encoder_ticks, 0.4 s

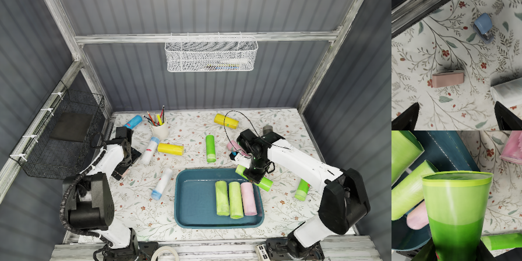R joints 29 91 71 -70 5 -21, 245 -182 128, 3 -7 -100, 76 -64 7, 40. L joints 3 92 62 -45 -15 -51, 330 373 94, 22 27 -94, 84 -54 4, 94. Camera -123 50 893, 63 0 -78, -2 -100 -2
2380,3087,2860,1246,2107,1812,40,2082,3098,2754,1533,1872,1463,94

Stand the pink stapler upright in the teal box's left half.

2474,3090,2887,1248,2071,1658,22,2102,3116,2732,1554,1865,1468,94
